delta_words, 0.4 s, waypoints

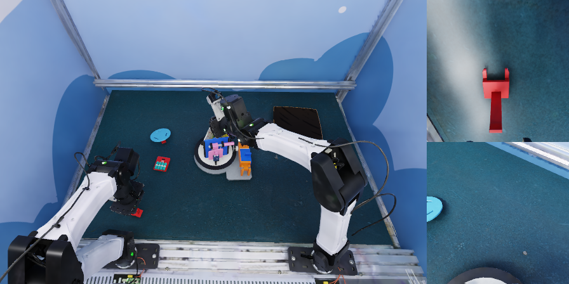R 0 672 560, -46 58 68, 83 -1 56, 12. L -262 771 271, -1 100 0, 26 1 97, 30. Camera 847, 0 82 57, 100 0 0

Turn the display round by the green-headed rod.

R left 30 near 14 cw 1 tipleft 1 close 3 L right 0 tipaway 0 open 1
